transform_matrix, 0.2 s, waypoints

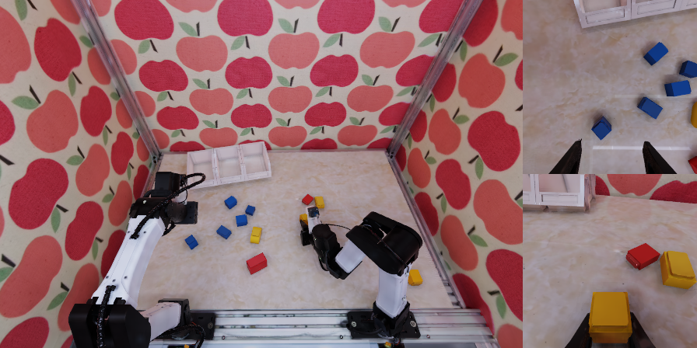R 343 -113 30, 89 23 -40, 25 -97 0, 31. L 294 301 185, 49 -1 -87, -1 -100 0, 56. Camera -126 43 883, 64 2 -77, 0 -100 -2
right matrix: 0.384 0.253 0.888 0.343 0.105 -0.967 0.231 -0.113 0.918 0.004 -0.398 0.030; gripper: 0.031
left matrix: 0.874 -0.010 0.487 0.294 -0.008 -1.000 -0.006 0.301 0.487 0.001 -0.874 0.185; gripper: 0.056

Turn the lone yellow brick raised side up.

right matrix: 0.321 0.245 0.915 0.349 0.081 -0.969 0.232 -0.114 0.944 -0.001 -0.331 0.035; gripper: 0.019
left matrix: 0.873 -0.010 0.488 0.294 -0.008 -1.000 -0.006 0.301 0.488 0.001 -0.873 0.185
